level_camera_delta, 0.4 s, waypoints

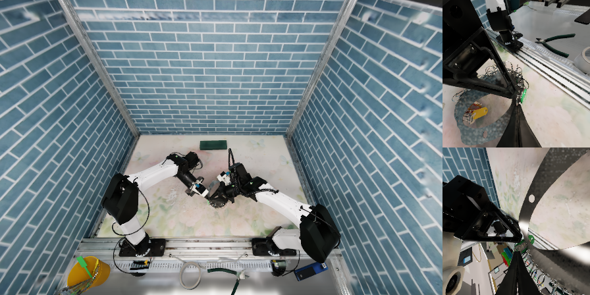R -35 724 304, -84 54 -11, 55 83 -8, 1. L -65 740 316, 67 59 -45, -65 18 -74, 1. Camera 894, 1 76 65, 100 -1 0

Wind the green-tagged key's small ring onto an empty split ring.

R500497506504503500499 L501499498500501500499
